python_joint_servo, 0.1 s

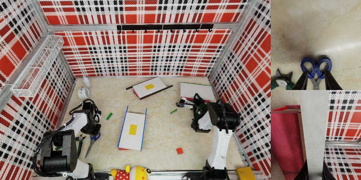R joints -4 128 41 84 7 -90, 491 -363 83, 98 -20 -5, 5 -1 100, 16. L joints 3 87 47 -46 1 18, 252 315 36, 7 0 -100, -26 -97 -2, 29. Camera -112 57 890, 63 0 -77, -1 -100 -1
right.servo_j([-0.076, 2.229, 0.708, 1.463, 0.114, -1.577])
right.gripper.move(0.016)
left.servo_j([0.056, 1.513, 0.827, -0.804, 0.011, 0.310])
left.gripper.move(0.029)

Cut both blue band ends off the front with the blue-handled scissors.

right.servo_j([-0.080, 2.228, 0.704, 1.466, 0.113, -1.579])
right.gripper.move(0.000)
